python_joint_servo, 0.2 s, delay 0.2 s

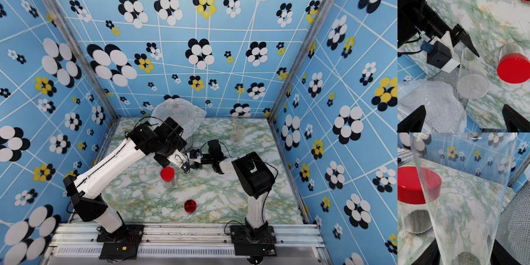R joints 27 111 51 35 -57 -41, 329 21 106, 6 97 -23, 95 1 31, 55. L joints -47 95 108 -77 -7 90, 273 48 270, 37 -21 -91, -63 66 -41, 92. Camera -112 -57 887, 63 0 -78, 1 -100 0
right.servo_j([0.479, 1.940, 0.888, 0.612, -0.992, -0.715])
right.gripper.move(0.055)
left.servo_j([-0.820, 1.660, 1.876, -1.350, -0.124, 1.572])
left.gripper.move(0.092)

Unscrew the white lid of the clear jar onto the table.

right.servo_j([0.467, 1.899, 0.876, 0.610, -0.987, -0.733])
right.gripper.move(0.036)
left.servo_j([-0.818, 1.686, 1.887, -1.365, -0.139, 1.581])
